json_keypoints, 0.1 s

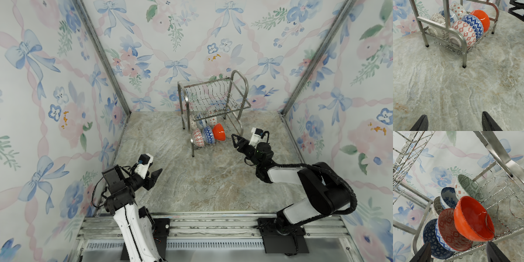R 390 -131 180, 88 45 -13, 24 -67 -70, 57. L 203 265 207, 76 -51 -40, -56 -83 0, 55. Camera -125 87 877, 63 -1 -78, -1 -100 1
{"right": {"points": [283.9, -185.1, 194.8, 380.6, -105.1, 206.8, 399.1, -156.5, 152.5]}, "left": {"points": [112.2, 326.4, 255.9, 182.3, 234.1, 207.3, 224.2, 296.3, 207.5]}}

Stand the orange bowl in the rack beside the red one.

{"right": {"points": [270.9, -185.2, 202.8, 368.6, -107.7, 220.1, 388.0, -157.6, 165.8]}, "left": {"points": [112.1, 326.4, 256.0, 182.0, 233.7, 207.4, 224.4, 296.4, 207.6]}}
